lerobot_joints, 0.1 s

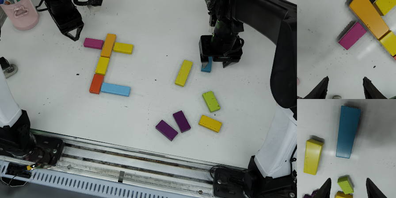R joints 21 112 81 -62 0 12, 320 -169 68, -2 -1 -100, 19 -98 1, 54. L joints -8 110 84 -65 0 41, 347 262 90, -1 1 -100, -73 -68 0, 54. Camera -131 -61 720, 43 8 -90, 18 -98 0
{"right_j1.pos": 20.7, "right_j2.pos": 112.1, "right_j3.pos": 81.2, "right_j4.pos": -62.0, "right_j5.pos": 0.2, "right_j6.pos": 12.0, "right_grip.pos": 59, "left_j1.pos": -7.7, "left_j2.pos": 109.6, "left_j3.pos": 83.5, "left_j4.pos": -64.7, "left_j5.pos": 0.2, "left_j6.pos": 40.8, "left_grip.pos": 59}

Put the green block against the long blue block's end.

{"right_j1.pos": 23.4, "right_j2.pos": 104.9, "right_j3.pos": 71.3, "right_j4.pos": -59.5, "right_j5.pos": 0.1, "right_j6.pos": 8.1, "right_grip.pos": 59, "left_j1.pos": -7.7, "left_j2.pos": 109.6, "left_j3.pos": 83.5, "left_j4.pos": -64.7, "left_j5.pos": 0.2, "left_j6.pos": 40.8, "left_grip.pos": 59}
